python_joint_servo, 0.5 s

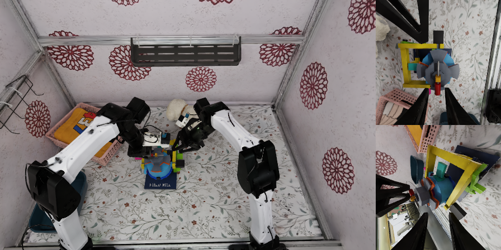R joints 22 119 107 -71 -49 6, 342 -24 190, -21 73 -65, 26 -61 -75, 37. L joints -29 105 104 -78 12 60, 312 89 211, 6 -28 -96, -100 0 -7, 29. Camera -136 -55 900, 65 -1 -76, -2 -100 0
right.servo_j([0.387, 2.073, 1.868, -1.235, -0.857, 0.102])
right.gripper.move(0.037)
left.servo_j([-0.513, 1.841, 1.824, -1.370, 0.216, 1.045])
left.gripper.move(0.029)

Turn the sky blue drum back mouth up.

right.gripper.move(0.036)
left.servo_j([-0.515, 1.842, 1.823, -1.376, 0.209, 1.036])
left.gripper.move(0.030)
